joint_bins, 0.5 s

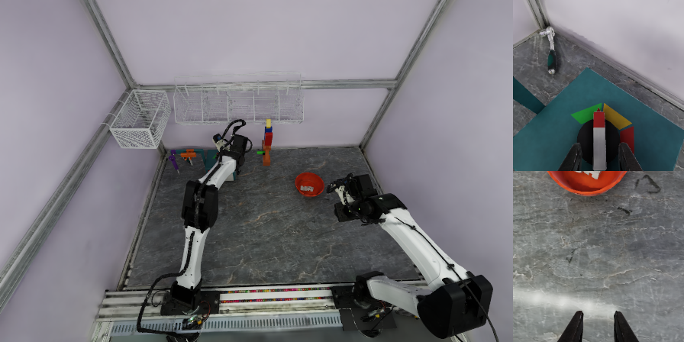R joints 10 66 56 -56 0 0, 262 -259 145, 40 7 -91, 18 -98 0, 23. L joints -19 134 116 -34 -41 -43, 586 222 129, 65 48 -59, 61 -79 4, 30. Camera -106 77 873, 63 -2 -78, -3 -100 0

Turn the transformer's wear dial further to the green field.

128 128 128 128 128 128 62 128 128 129 128 128 128 79
